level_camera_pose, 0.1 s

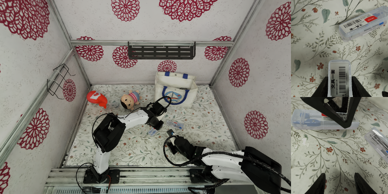R 162 842 329, -41 64 65, 80 -9 59, 48. L 93 823 428, 36 91 19, 72 -14 -68, 36. Camera 886, 0 77 64, 100 0 0
R541710332459564565580491559048 L523706357536591519572486432036

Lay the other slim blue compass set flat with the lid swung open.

R533706333475554580593489536048 L520701360534591524583483446000
